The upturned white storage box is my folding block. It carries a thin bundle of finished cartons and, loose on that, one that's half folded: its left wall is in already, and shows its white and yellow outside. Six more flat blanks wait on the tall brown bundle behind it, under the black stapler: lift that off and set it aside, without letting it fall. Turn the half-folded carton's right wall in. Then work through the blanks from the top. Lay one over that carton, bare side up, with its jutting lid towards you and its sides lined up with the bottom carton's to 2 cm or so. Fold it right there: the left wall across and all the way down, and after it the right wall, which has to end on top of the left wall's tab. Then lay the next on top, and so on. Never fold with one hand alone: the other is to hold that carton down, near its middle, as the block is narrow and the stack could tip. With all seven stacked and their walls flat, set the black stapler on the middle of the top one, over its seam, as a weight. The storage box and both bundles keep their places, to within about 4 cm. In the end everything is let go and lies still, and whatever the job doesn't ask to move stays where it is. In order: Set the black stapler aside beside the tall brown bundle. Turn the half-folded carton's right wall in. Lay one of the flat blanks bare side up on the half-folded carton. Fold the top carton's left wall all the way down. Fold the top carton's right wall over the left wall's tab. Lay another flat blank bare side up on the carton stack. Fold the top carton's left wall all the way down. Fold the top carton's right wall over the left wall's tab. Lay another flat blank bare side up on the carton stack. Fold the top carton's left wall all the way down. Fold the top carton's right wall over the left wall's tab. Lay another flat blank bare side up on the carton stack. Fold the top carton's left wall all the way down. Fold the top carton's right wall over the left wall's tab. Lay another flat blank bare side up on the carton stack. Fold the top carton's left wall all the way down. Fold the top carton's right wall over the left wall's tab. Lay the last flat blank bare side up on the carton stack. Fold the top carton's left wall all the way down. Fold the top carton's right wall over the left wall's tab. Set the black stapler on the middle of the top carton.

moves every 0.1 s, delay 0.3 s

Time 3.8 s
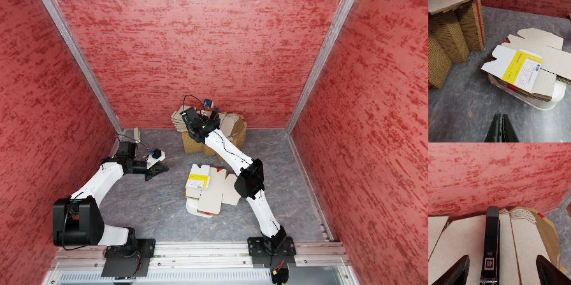C550 R497649420532536588594498466070 L447680363582551525530499405000

R499526534502499502495
R501522523501498502494
R501519516500498502500
R501518510498498500488
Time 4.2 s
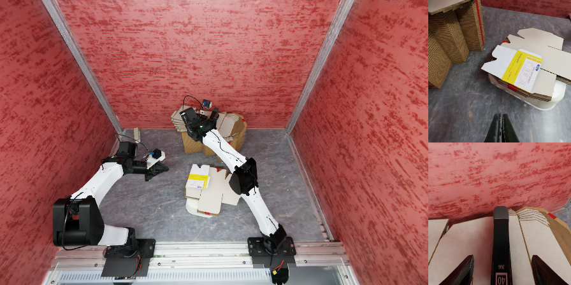C550 R495656428533535587594499465060 L447680363582551525530499405000

R502514506498498499490
R502511505498498499494
R502510504497498499500
R502502503
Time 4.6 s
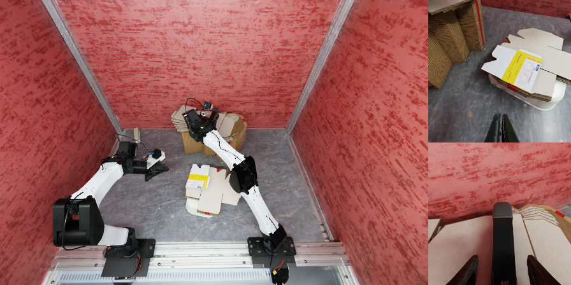C550 R496661432534535587593500464049 L447680363582551525530499405000

R501500503
R501500503
R501500503
R501500503
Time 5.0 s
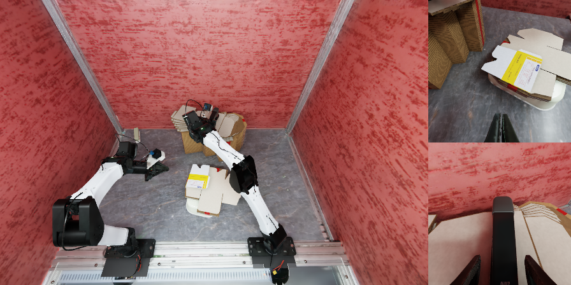C550 R496664432534536587593498464046 L447680363582550525530499405000

R501499502
hold
R499498500
R499498499
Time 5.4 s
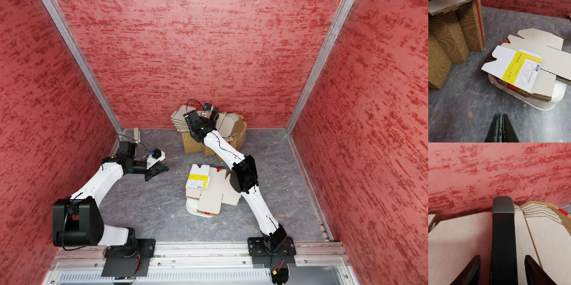C550 R497664433533537587594498465046 L447680363582550525530499405000

R500498499
R500498499
hold
R500498499
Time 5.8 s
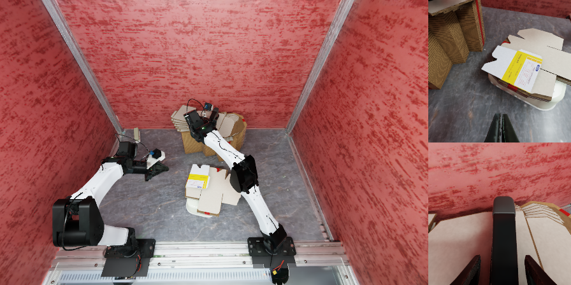C550 R497664433533538587594498466046 L447680363582550526530499405000

R500498499
R500498499
R500498499
R500498499
R501498499
R501498499
R501498499
R501497499
R501497499
R501497499
R501497499
R501497500
R501497500
R500496499
R500496499
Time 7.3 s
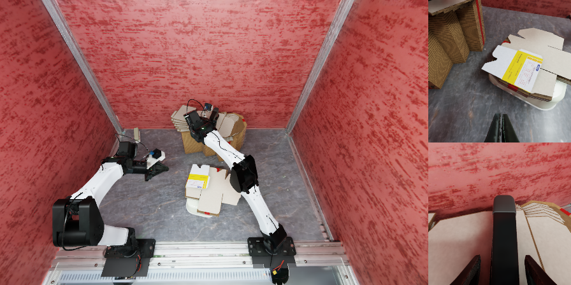C550 R497665433533538587594497466046 L447680363582551526530500405000

R500496500501500500466
R501497500501500500466
R501498500501500500481
R500498500501500500487
R500498500501500500487
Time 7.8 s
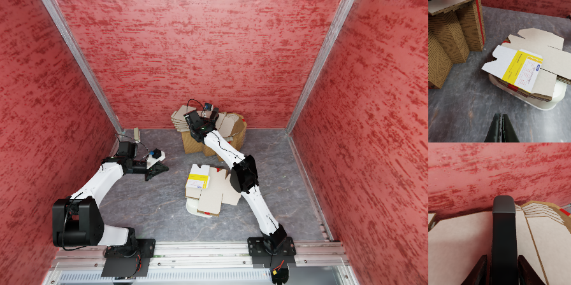C550 R497665433533538587594497466028 L447680363582551526530500405000

R500498501501500500487
R502493500502501500490
R503488499503502501490
R503476499505502502490
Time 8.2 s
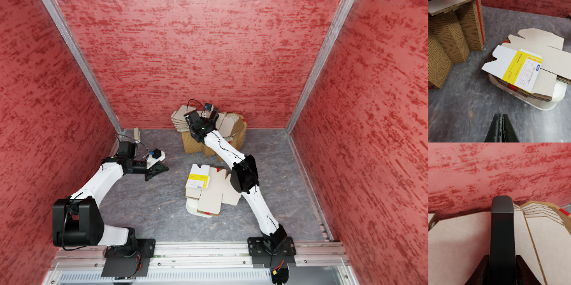C550 R497665433533538587594497466026 L447680363582551526530500405000

R504464500507502503490
R509446491509501505490
R513435484511499507490
R522444482511495506490
R527449486512492506490
R535461492511488505490
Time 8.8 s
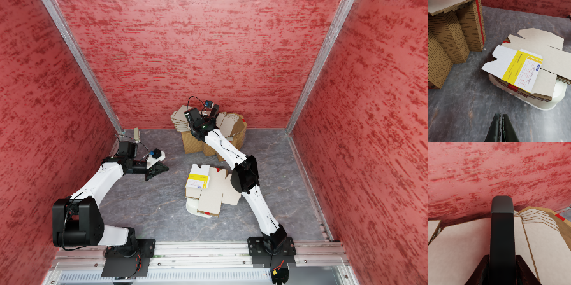C550 R498658431532536588594499466026 L447680363582551526530500405000

R542471498511486504490
R552482497508483502490
R556484494508481501490
R557481491508479501490
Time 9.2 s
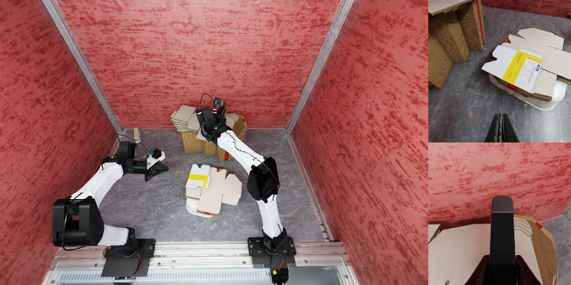C550 R509648424525534591596500473026 L447680363582551526530500405000

R556477489509478502490
R556472490513480502490
R557471492515481502490
R552485495517486501490
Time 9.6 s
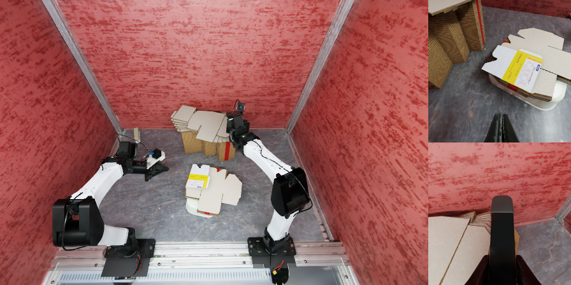C550 R535652418516536592599497484026 L447680363582551526530500405000

R547499498519490501490
R526520501518494501490
R509531505517496501490
R495534507516496502490
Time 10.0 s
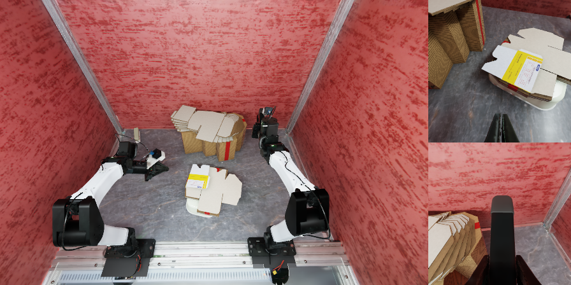C550 R561652412510531594600499490026 L447680363582551526530500405000

R493533510517496502490
R493540511515496502490
R492545509513496502490
R492544508511497502490
